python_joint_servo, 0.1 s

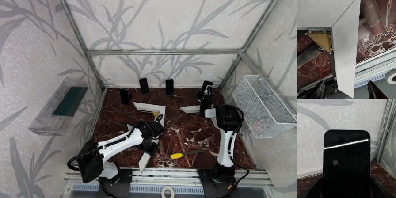R joints -1 133 71 60 19 1, 599 -373 116, 94 -34 -5, -34 -94 -1, 71. L joints -54 83 62 -70 5 -25, 121 110 115, -10 -2 -99, -48 -87 7, 67. Camera -89 80 892, 62 3 -79, 1 -100 -3
right.servo_j([-0.025, 2.330, 1.232, 1.046, 0.332, 0.022])
right.gripper.move(0.071)
left.servo_j([-0.944, 1.443, 1.074, -1.219, 0.090, -0.439])
left.gripper.move(0.067)

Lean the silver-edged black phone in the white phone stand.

right.servo_j([-0.020, 2.376, 1.209, 1.069, 0.347, 0.022])
right.gripper.move(0.058)
left.gripper.move(0.066)
